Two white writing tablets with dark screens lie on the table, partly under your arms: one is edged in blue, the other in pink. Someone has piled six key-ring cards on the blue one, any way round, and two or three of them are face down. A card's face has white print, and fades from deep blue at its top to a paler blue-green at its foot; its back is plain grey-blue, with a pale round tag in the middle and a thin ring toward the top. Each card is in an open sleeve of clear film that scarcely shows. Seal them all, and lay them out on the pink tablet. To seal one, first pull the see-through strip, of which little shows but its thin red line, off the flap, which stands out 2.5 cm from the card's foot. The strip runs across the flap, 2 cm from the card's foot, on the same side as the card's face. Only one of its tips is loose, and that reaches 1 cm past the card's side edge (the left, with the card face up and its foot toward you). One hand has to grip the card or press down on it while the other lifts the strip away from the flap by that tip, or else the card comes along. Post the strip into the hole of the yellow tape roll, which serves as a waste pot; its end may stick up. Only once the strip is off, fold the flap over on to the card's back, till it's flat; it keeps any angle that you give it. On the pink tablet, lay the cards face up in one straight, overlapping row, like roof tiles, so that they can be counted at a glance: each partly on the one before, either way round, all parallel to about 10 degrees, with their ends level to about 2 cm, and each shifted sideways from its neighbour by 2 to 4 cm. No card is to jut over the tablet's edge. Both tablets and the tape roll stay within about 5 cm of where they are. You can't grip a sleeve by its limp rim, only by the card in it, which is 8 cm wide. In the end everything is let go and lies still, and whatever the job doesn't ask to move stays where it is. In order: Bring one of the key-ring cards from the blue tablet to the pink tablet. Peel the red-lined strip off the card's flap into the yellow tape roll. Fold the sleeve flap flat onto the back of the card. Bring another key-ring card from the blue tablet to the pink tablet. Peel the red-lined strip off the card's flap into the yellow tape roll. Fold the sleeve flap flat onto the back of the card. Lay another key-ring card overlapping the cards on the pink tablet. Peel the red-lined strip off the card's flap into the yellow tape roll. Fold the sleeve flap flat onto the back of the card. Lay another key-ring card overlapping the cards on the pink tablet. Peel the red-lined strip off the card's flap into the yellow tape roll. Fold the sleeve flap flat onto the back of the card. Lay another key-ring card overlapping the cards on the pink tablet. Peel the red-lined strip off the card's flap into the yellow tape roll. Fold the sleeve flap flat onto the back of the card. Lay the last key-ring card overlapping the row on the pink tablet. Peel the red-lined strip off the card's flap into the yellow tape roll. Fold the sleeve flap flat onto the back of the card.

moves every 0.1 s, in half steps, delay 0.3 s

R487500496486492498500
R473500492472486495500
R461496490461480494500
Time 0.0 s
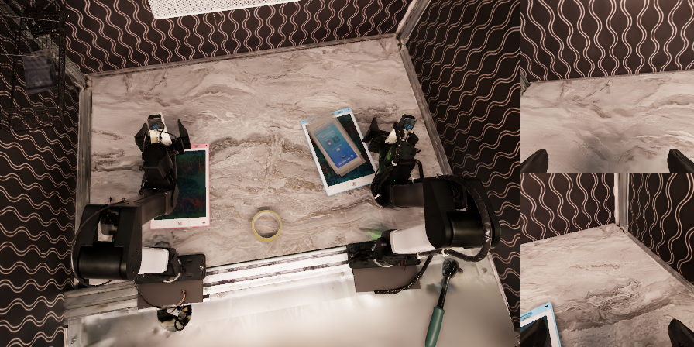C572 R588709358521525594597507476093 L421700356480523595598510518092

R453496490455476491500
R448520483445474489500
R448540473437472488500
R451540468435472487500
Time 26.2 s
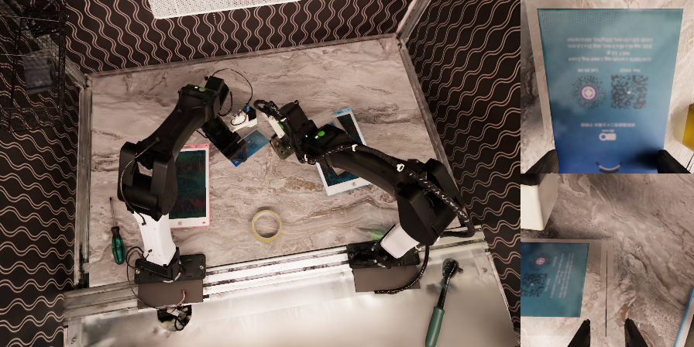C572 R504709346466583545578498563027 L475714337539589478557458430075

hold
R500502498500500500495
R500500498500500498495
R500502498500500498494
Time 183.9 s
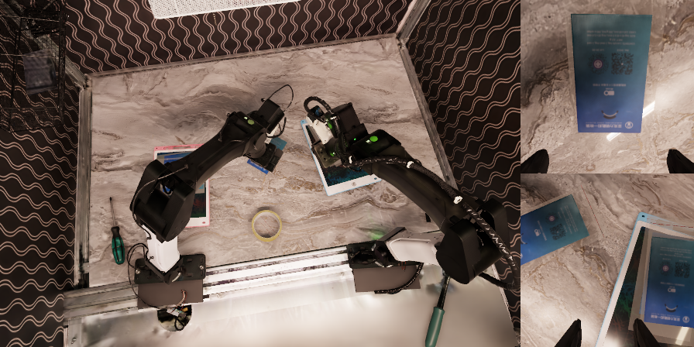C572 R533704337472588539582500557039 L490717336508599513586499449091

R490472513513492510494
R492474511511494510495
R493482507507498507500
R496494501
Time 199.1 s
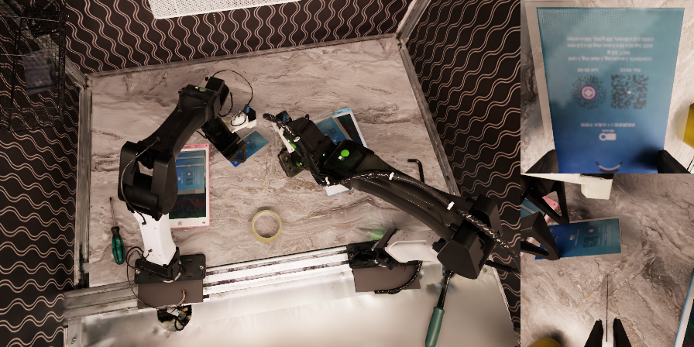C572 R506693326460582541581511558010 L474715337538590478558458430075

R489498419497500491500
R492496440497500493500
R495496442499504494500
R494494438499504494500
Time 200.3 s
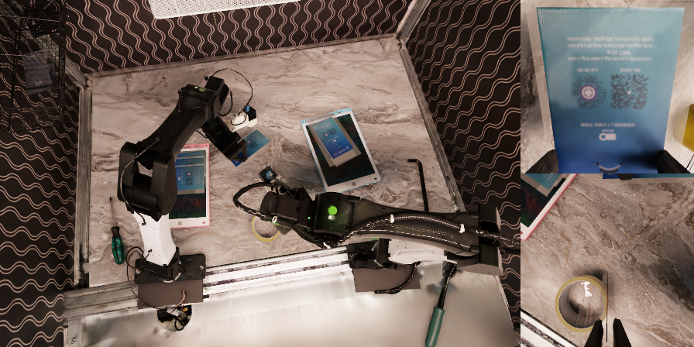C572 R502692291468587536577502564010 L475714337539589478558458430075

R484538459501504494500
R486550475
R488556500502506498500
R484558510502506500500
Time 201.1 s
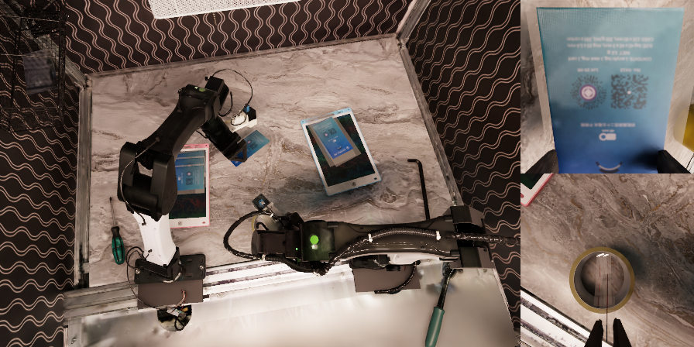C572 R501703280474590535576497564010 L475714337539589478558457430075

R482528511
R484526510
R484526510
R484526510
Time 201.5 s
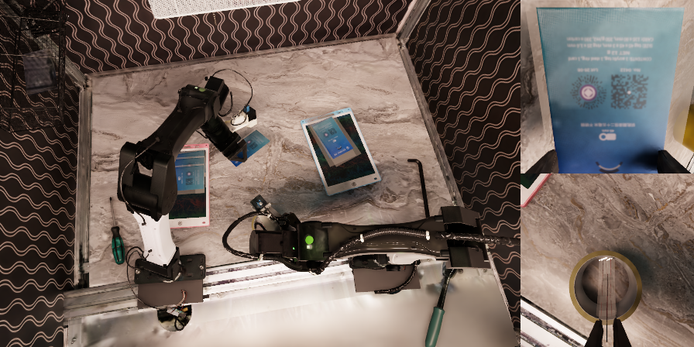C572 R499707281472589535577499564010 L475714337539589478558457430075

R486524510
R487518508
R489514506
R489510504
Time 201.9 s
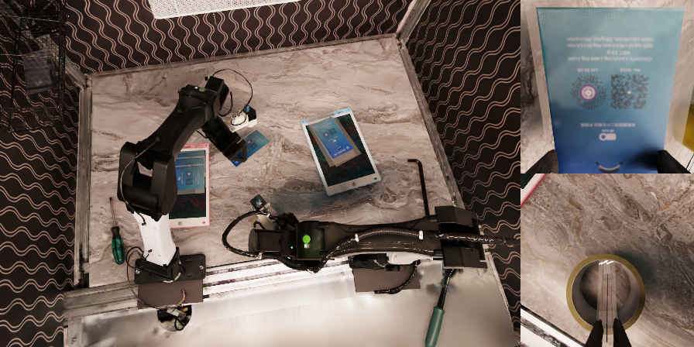C572 R498709281472589535578499563010 L475714337539589478558457430075

R491510503
R493512503
R493512503
R493510503
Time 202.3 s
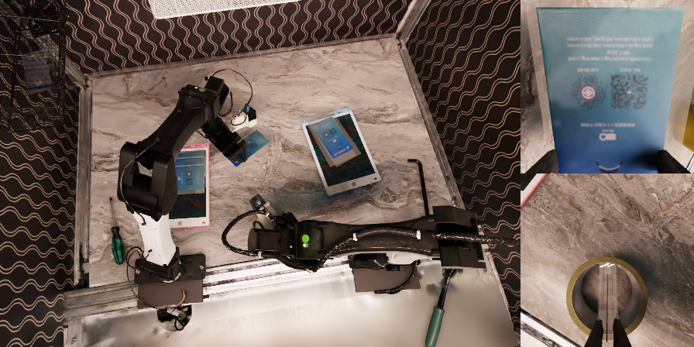C572 R498710282471589536578500563010 L475714337539589478558457430075

R495504503
R496498501
R496496501
R496496499
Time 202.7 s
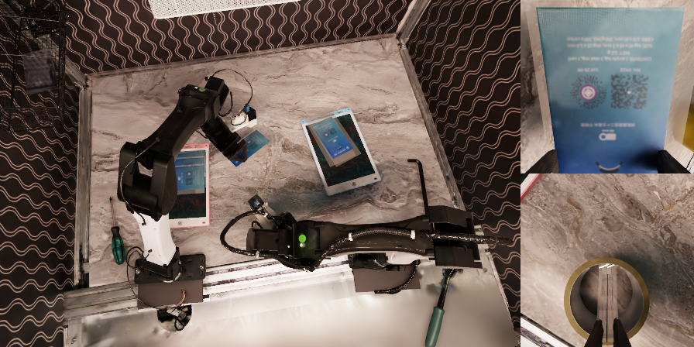C572 R497712282473589536577498563010 L475714337539589478558457430075

R498496500
R498496500
R498496500
R498498500
R498496500
R498496500
R498496500
R498498500500502502513
R498498500500502502513
R500500500500502500509
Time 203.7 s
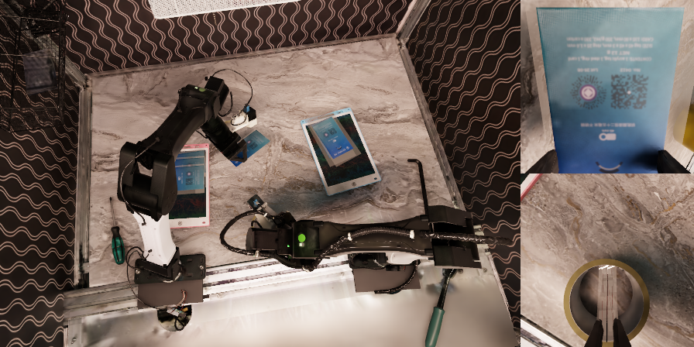C572 R497712282473589536577498564010 L475714337539589478558457430075

hold
hold
hold
R500470524506500503500
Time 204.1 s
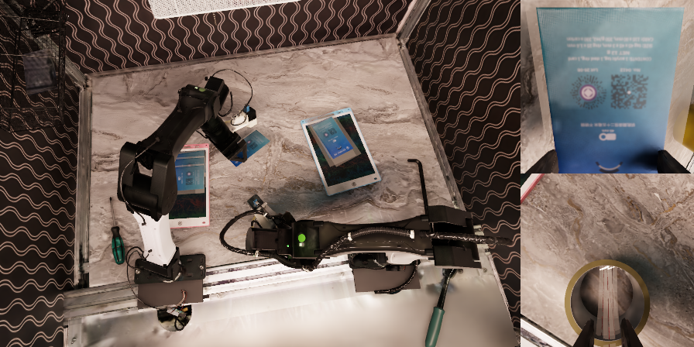C572 R497711282472589536577498564022 L475714337539589478558457430075

R500438549509500506500
R502438575513500510500
R506450590516498513500
R509470593520494511500
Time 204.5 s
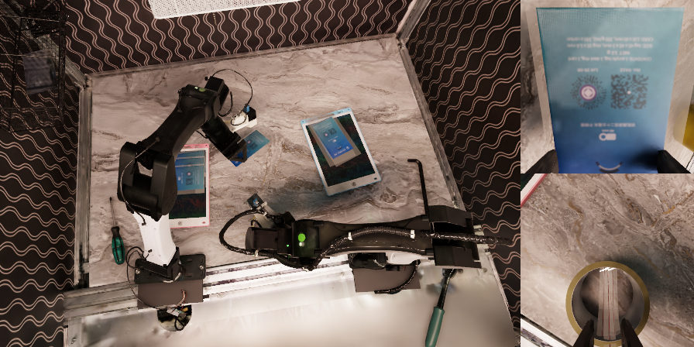C572 R497710284472589536578499563022 L475714337539589478558457430075

R504488563517492507500
R502494561517490507495
R497490568519490509495
R498488585520492513495
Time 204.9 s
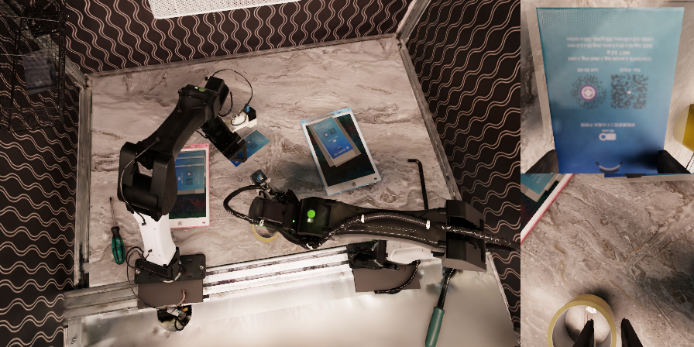C572 R497703298468585543580500560022 L475714337539589478558457430075

R497486566516492513500
R492484562516490515493
R487482565516488515494
R487482577517488517500
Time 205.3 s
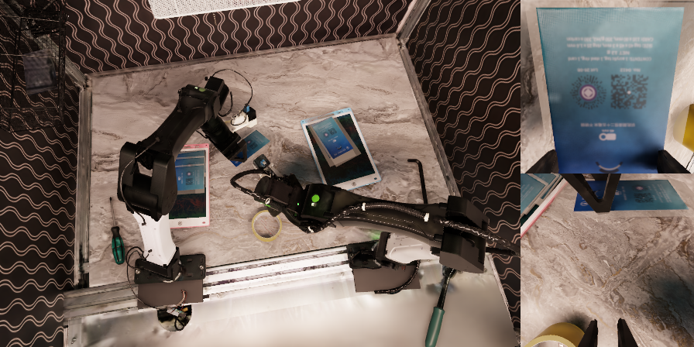C572 R498703310467581549580497559016 L475714337539589478558457430075

R490486561514490514500
R486492559514488512500
R486498563514488512500
R486500575516488513500
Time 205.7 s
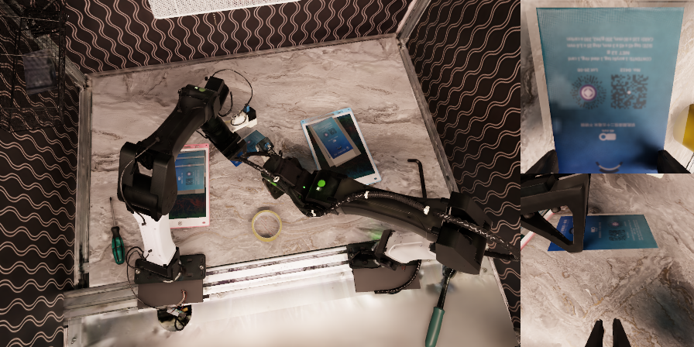C572 R499701322463575555581497559009 L475714337539589478558457430075

R490502561515490510500
R486500559515488510495
R484500558516488513495
R485502564516488513500
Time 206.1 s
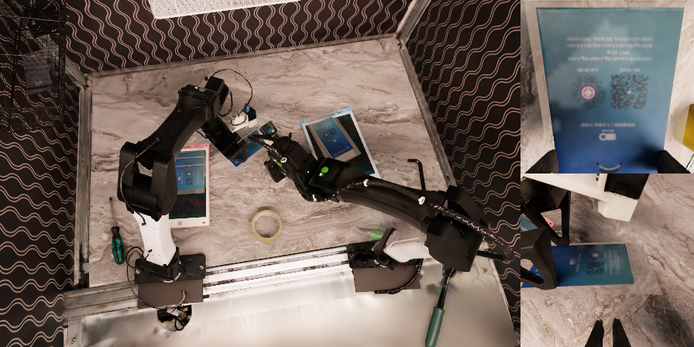C572 R499700333459569559581498559009 L475714337539589478558457430075

R490500559514490512500
R489508541511490510500
R488510524509488508500
R489516518507490507500
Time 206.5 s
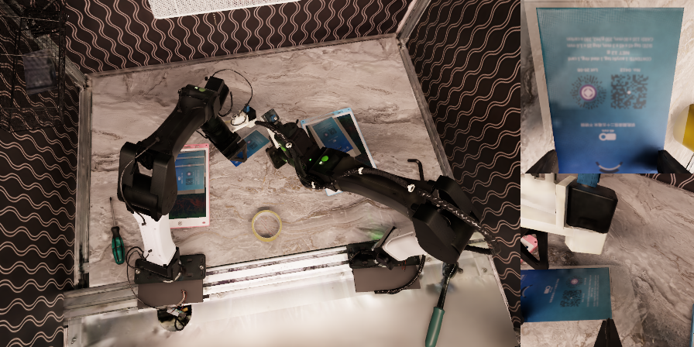C572 R499701344456564563581497559000 L475714337539589478558457430075

R492520513505490505500
R496522510503492505500
R497520508504492503500
R497518508504492503500
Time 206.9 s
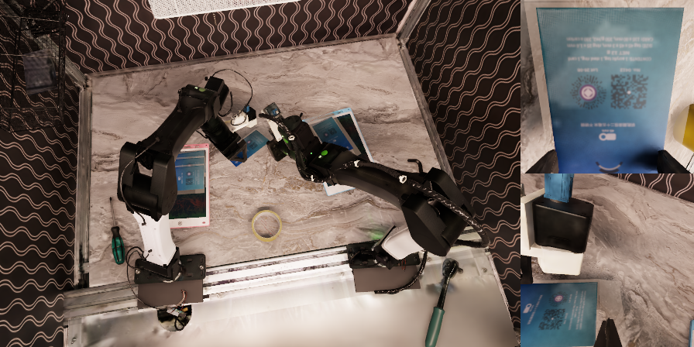C572 R499703349454561564580497560000 L475714337539589478558457430075

R497518508504492503500
R497518506504492503500
R498516502504494503500
R496510497504494503500
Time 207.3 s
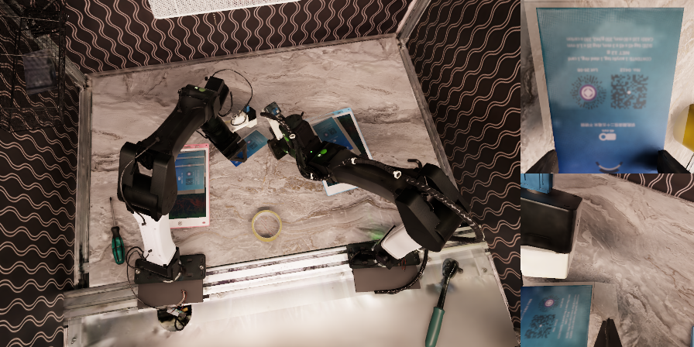C572 R499705351454561564580497560000 L475714337539589478558457430075

R495508495502494502500
R497506495502494502500
R497508495502494502500
R497508495502494502500
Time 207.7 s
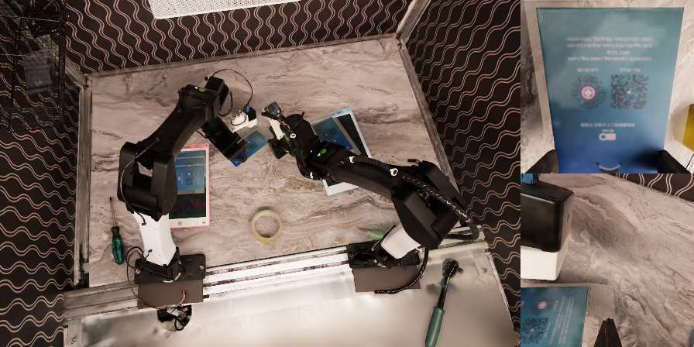C572 R499706352453560565580497560000 L475714337539589478558457430075

R497506495502494502500
R496504497
hold
hold
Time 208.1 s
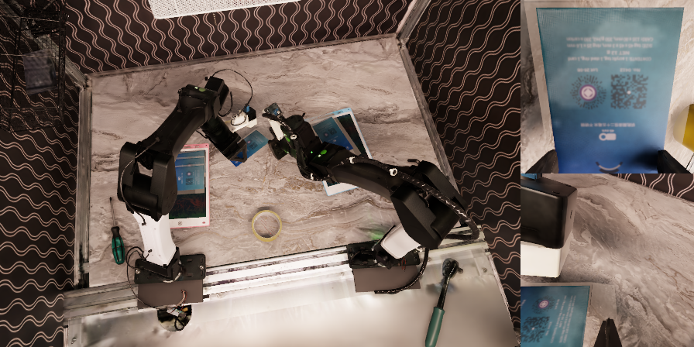C572 R499707352452560564579498561000 L475714337539589478558457430075

hold
hold
hold
R507518495
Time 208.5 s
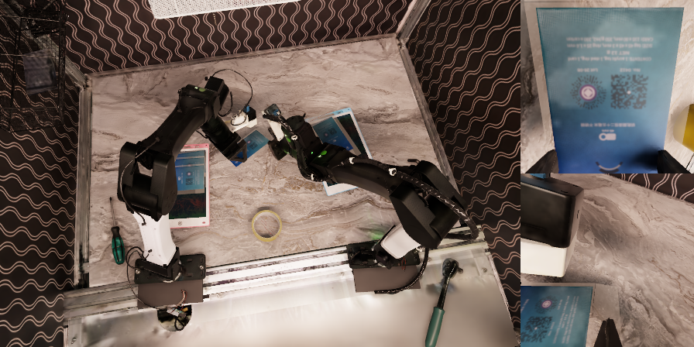C572 R499707352450559564578498563000 L475714337539589478558457430075

R512534490
R517552483
R515556480
R508540485
R504526490
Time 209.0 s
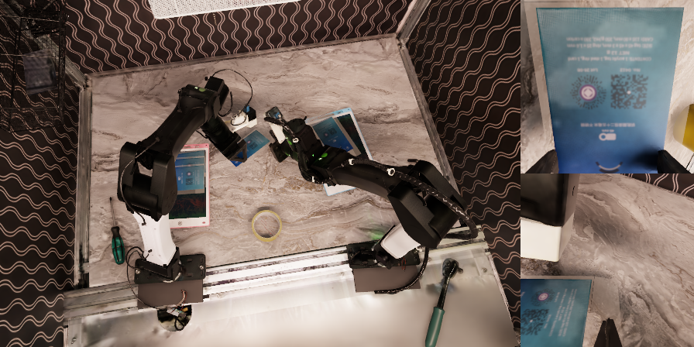C572 R500711350451559564578498563000 L475714337539589478558458430075

R496502499503502505500
R493490503505502505500
R491490503503502505500
R494492499
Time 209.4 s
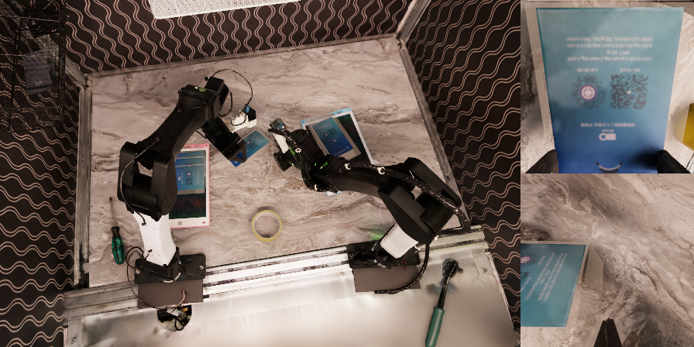C572 R503719347452561563578498563000 L475714336539590478558458430075

R489496494
R484496489
R477496482
R467498476
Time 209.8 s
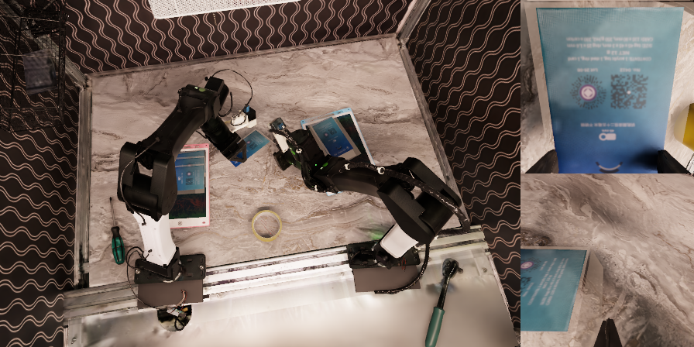C572 R502719348451560563578498563000 L475714336539590478558458430075

R471496479
R472494483
R474492488
R474490488
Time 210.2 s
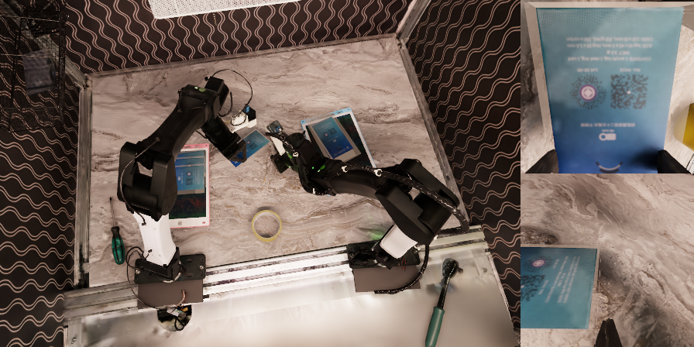C572 R500719346451560564578497563000 L475714336539590478558458430075

R475486494
R478480500
R479470505
R479464507
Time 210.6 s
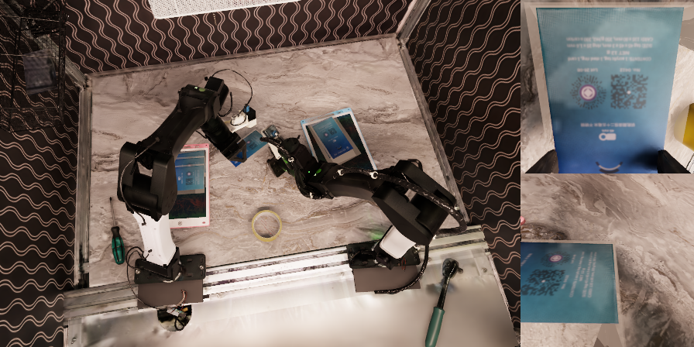C572 R498720343451560563578497563000 L475714336539589478558458430075

R483468507
R485472506
R487474504 L501500496
R487476504 L501498496
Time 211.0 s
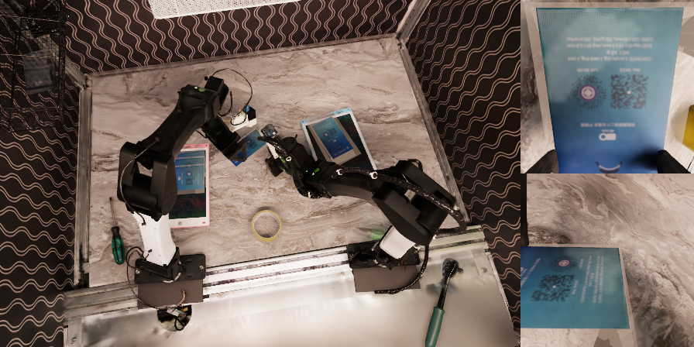C572 R497719343451560563578497563000 L475715337539590479558458430075

R487474504
R487474504503502505500
R489476502503502505500
R493482503
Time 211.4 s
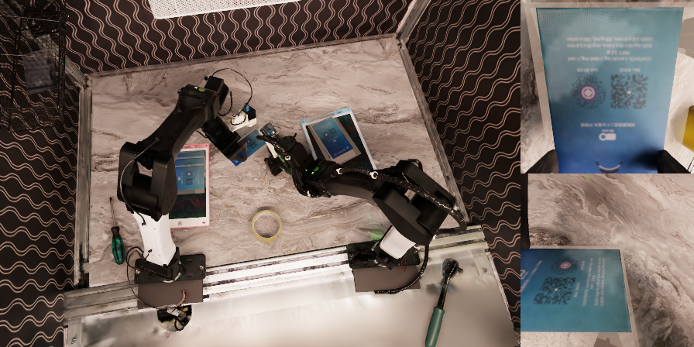C572 R496718344452561563578497563000 L475714337539589479558458430075

R496486501
R498486502
R498486502
R498488502
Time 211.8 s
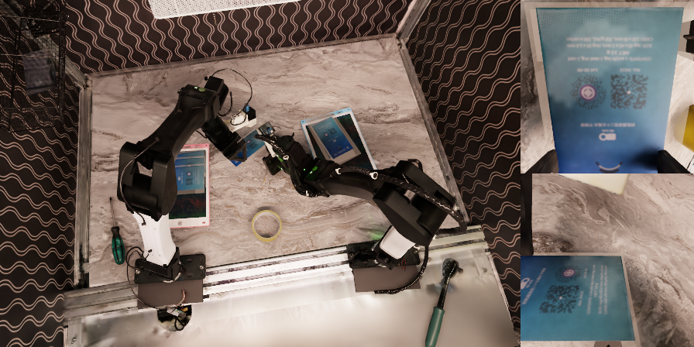C572 R495717344452560563578498562000 L475714337539589478558458430075

R495488503
R495490503
R495490503
R495490503
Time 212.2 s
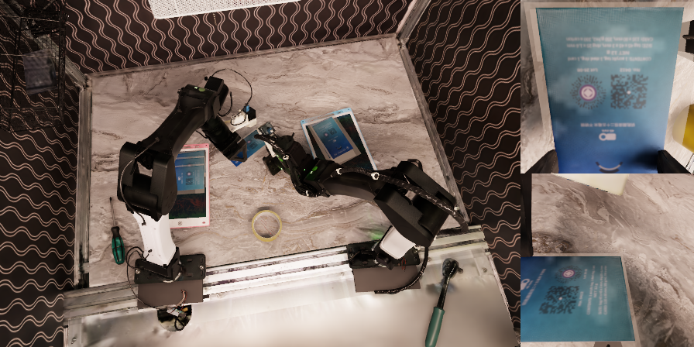C572 R495717344452561563579497562000 L475714337540589478558457431075

R495490503
R495492503
R495492503
R495492503
R497492504
R497492504
R498492502
R498492502
R498494502
R496494501
R498494502
R498494502
R498496502
R498496502
R498496502
R498496502
hold
R519488481
R541478462498500500500
R560472445
R555498450491500492500
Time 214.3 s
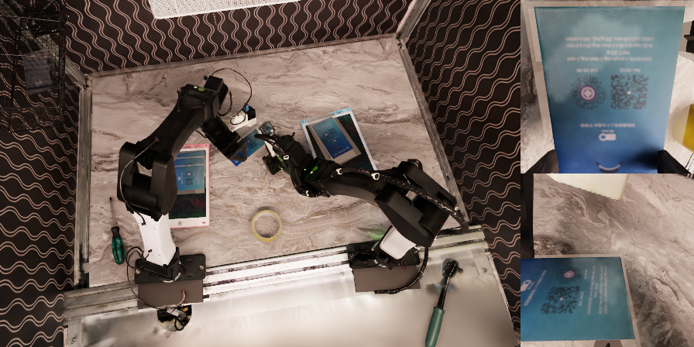C572 R495716344451560564579498562000 L475714337540589478558457431075

R573550461472504475514 L476500488508510501490
R592594472452508460514 L449498476515520505490
R600610474445508453509 L444494473519522505490
R604598484441510454519 L432482483528524505490
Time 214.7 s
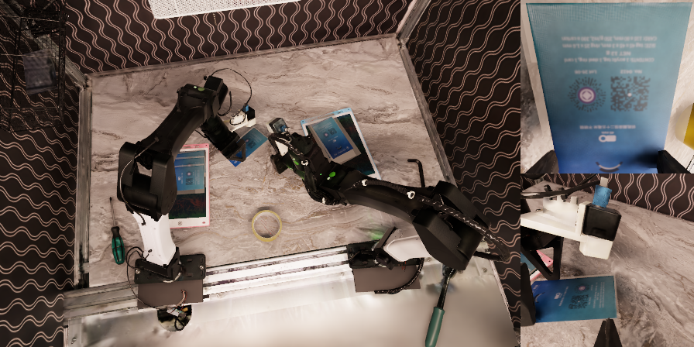C572 R498698341445546569578501562003 L474715337538590478558458430075

R600592486438510456518 L427482488534528503490
R590596480440506456510 L433488489530526503490
R595602475436506455518 L431492489532530505490
R598608471431504452518 L429496488534532505490
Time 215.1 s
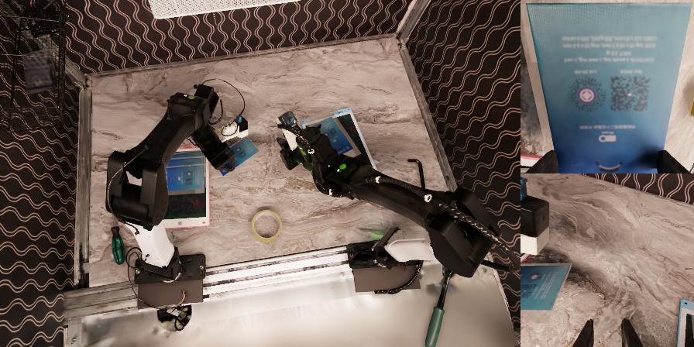C572 R507699343452558566581502558027 L465715330532592479552465422075

R592610468432504455510 L435498489529530507490
R597608467430504454519 L431500489531530507490
R600608460427504454518 L429504490533532507490
R594602459430504456510 L435508489530528505490
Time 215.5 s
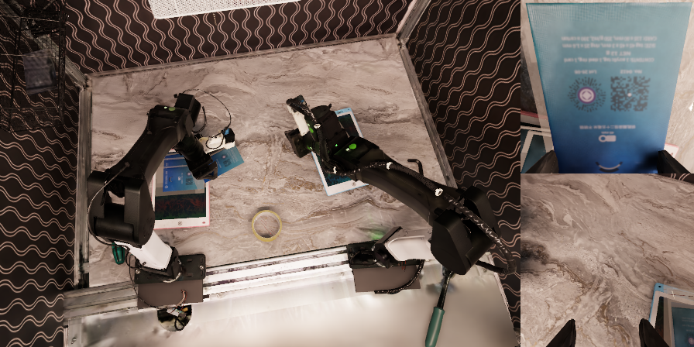C572 R516698349461570559585503553049 L453714325526595486542476412075

R596598457428504458518 L433510491531530507490
R597596449426504458518 L430512493533532507490
R592590448428504460510 L435514491531530507490
R594588444427504462508 L434510493531532507490
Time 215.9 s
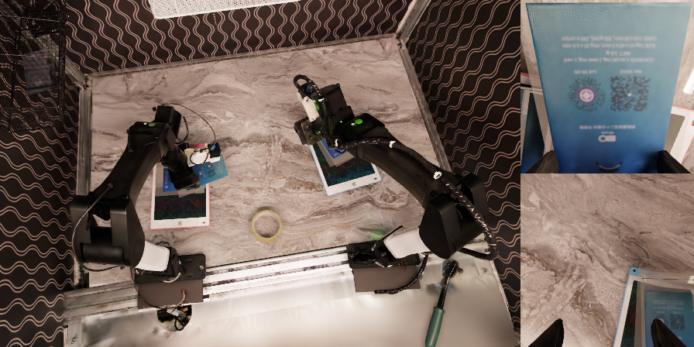C572 R525701354471582549588502548071 L442715320521598494531487406075

R589584440427502464508 L439510498531532507490
R587580439429504466500 L444510497529530507490
R576576433432502469500 L455508501526524504490
R567582426436502471500 L476502508520518503490
